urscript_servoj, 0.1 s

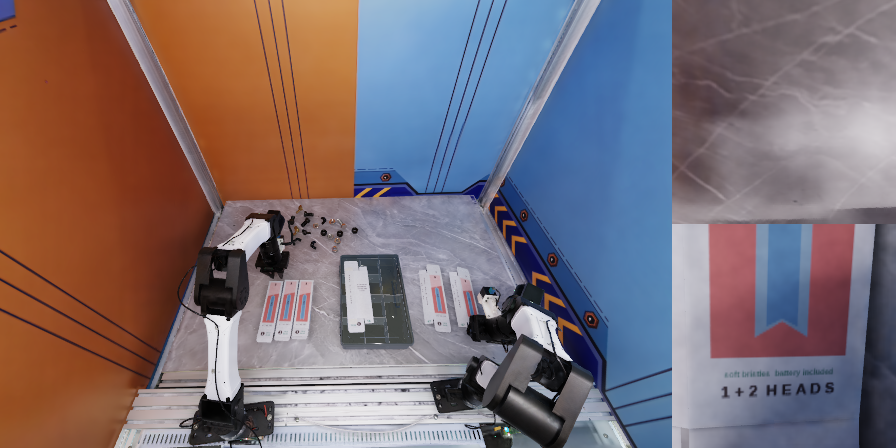R joints -43 62 25 -44 -12 -31, 145 -392 18, 26 4 -97, -20 -98 -10, 61. L joints -13 130 105 -69 1 -4, 405 211 33, -8 1 -100, -14 -99 0, 25. Camera -123 35 847, 67 -4 -74, -10 -99 -3
servoj([-0.7572, 1.0859, 0.4431, -0.7638, -0.2066, -0.5331]) # right
rq_move(93) # right
servoj([-0.2271, 2.2699, 1.8261, -1.1989, 0.0253, -0.0732]) # left
rq_move(188) # left

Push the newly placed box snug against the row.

servoj([-0.7591, 1.0561, 0.4577, -0.7968, -0.2054, -0.5282]) # right
rq_move(4) # right
servoj([-0.2261, 2.3000, 1.9690, -1.3098, 0.0262, -0.0799]) # left
rq_move(198) # left
